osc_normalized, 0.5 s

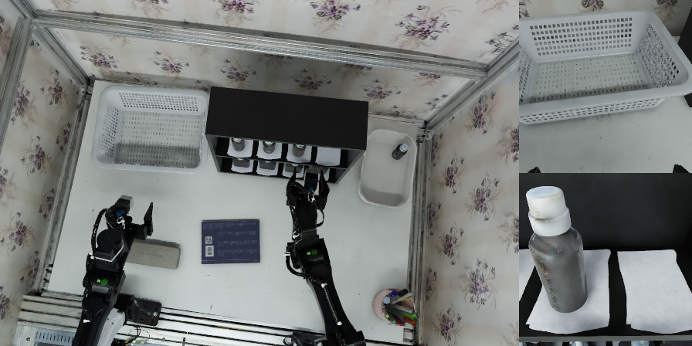R 464 -147 249, 96 6 -27, 7 -100 2, 66. L 297 301 195, 91 0 -42, 0 -100 0, 74. Camera 157 -62 1481, 22 4 -97, 20 -98 1

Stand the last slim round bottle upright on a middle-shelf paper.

[-0.044, -0.385, -0.175, 0.007, 0.098, -0.079, -0.39, 0.000, 0.000, 0.000, 0.000, 0.000, 0.000, -0.56]
